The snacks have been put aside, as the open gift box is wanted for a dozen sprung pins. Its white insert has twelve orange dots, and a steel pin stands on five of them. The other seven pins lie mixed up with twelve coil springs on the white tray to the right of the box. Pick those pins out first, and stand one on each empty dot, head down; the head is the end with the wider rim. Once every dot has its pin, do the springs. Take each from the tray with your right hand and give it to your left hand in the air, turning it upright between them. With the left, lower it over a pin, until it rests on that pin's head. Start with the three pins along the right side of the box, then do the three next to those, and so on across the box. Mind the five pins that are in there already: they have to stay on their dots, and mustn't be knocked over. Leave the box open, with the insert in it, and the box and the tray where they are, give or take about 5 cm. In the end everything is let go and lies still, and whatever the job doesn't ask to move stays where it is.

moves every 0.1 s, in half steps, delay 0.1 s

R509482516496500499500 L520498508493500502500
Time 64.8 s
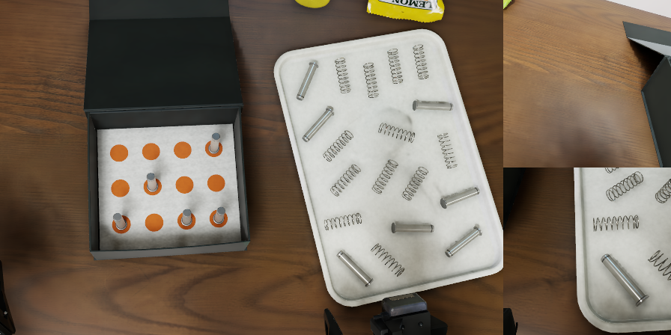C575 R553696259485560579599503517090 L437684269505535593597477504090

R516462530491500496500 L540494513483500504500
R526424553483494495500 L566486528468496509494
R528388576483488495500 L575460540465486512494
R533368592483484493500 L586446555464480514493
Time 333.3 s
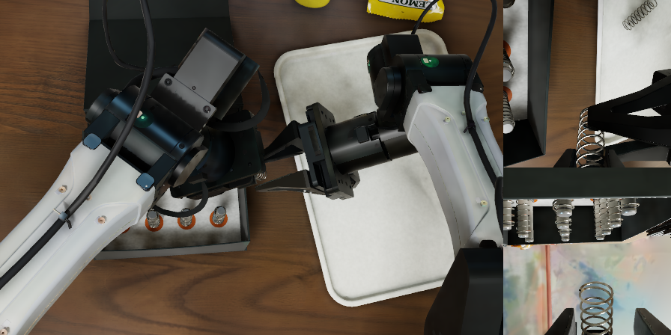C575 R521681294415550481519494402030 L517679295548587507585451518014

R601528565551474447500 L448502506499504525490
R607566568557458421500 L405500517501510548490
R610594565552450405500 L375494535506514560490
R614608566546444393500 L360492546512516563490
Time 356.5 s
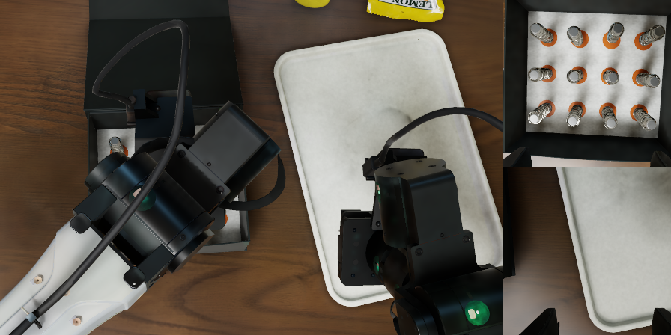C575 R549674279499591540600500502047 L494670289496593535600501509059

hold
hold
hold
hold
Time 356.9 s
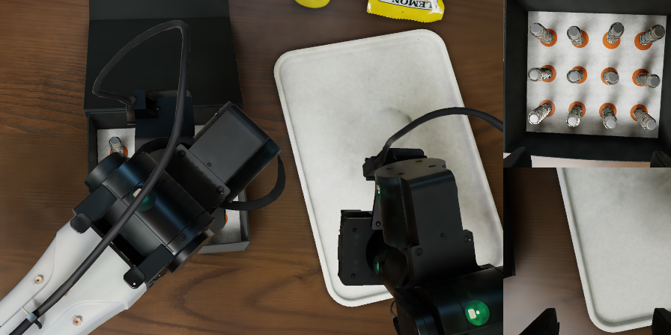C575 R549674279499591540600500502047 L494670289496593535600501509059

hold
hold
hold
hold
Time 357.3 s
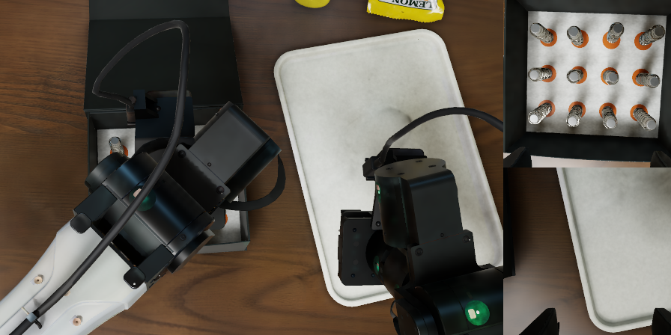C575 R549674279499591540600500502047 L494670289496593535600501509059

hold
hold
hold
hold
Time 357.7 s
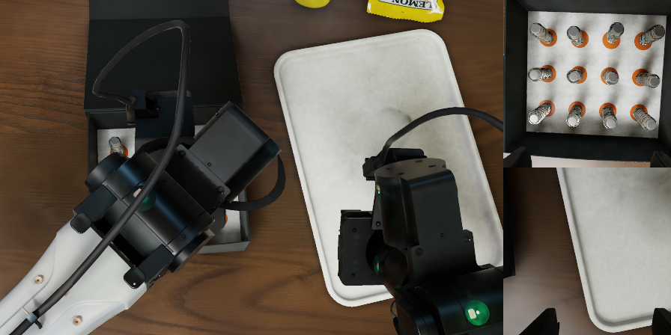C575 R549674279499591540600500502047 L494670289496593535600501509059

done
